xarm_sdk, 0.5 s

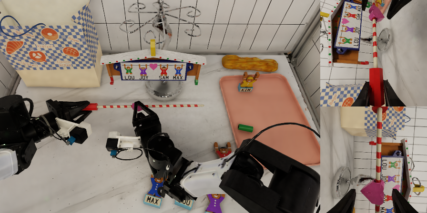R 364 55 151, 93 36 -1, 0 3 100, 57. L 373 209 155, 65 -72 -26, -40 -2 -92, 20. Camera 4 5 714, 56 -1 -83, -1 -100 1
right.set_servo_cartesian([364.4, 55.4, 151.4, 90.5, 1.6, 111.0])
right.set_gripper_position(518)
left.set_servo_cartesian([373.2, 208.6, 155.1, -106.0, -17.3, -133.1])
left.set_gripper_position(184)

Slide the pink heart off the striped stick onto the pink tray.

right.set_servo_cartesian([369.3, 57.0, 149.2, 87.8, 2.5, 111.7])
right.set_gripper_position(459)
left.set_servo_cartesian([372.6, 208.0, 155.4, -106.0, -17.4, -133.4])
left.set_gripper_position(0)
